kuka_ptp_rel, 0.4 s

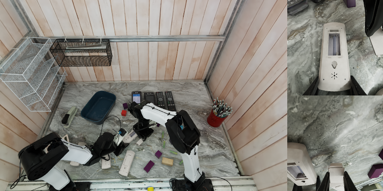R joints 40 115 85 -67 -10 86, 246 -61 48, -20 6 -98, -72 -69 11, 24. L joints -46 93 20 36 1 0, 243 45 15, 53 -59 -61, -74 -67 0, 48. Camera -138 -68 891, 64 -1 -77, -2 -100 -1

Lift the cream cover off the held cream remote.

R: PTP_REL {A1 -0.12, A2 1.28, A3 -4.69, A4 5.99, A5 -0.27, A6 -0.18}
R: GRIP(19.5)
L: GRIP(35.8)
